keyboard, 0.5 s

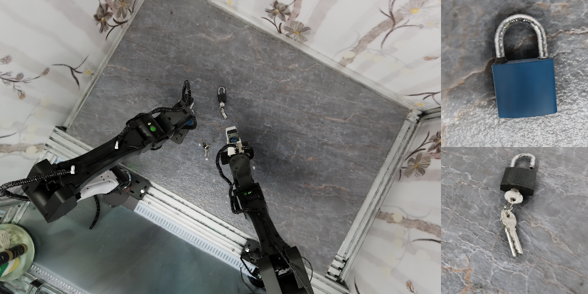R 41 849 81, -20 52 83, 97 0 23, 0. L -139 849 118, 13 97 21, 84 1 -54, 53. Camera 920, 1 100 5, 100 -1 0

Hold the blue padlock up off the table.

L> d14 f8 w17 q3
